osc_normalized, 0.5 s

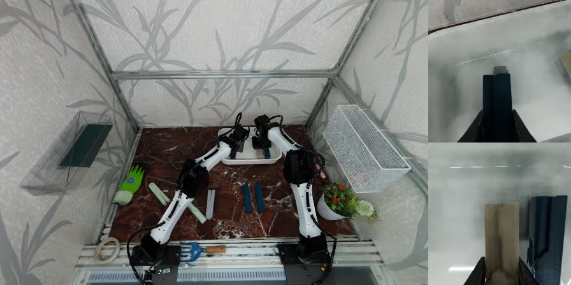R 544 -201 38, 30 0 -95, -1 -100 -1, 30. L 543 -59 69, 66 -15 -74, -24 -97 -2, 29. Camera -121 61 882, 64 0 -77, -1 -100 -1

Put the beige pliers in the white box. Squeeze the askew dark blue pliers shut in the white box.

[0.000, -0.003, -0.043, 0.009, -0.012, -0.010, 0.05, -0.002, 0.003, -0.024, -0.006, -0.004, -0.004, 0.04]
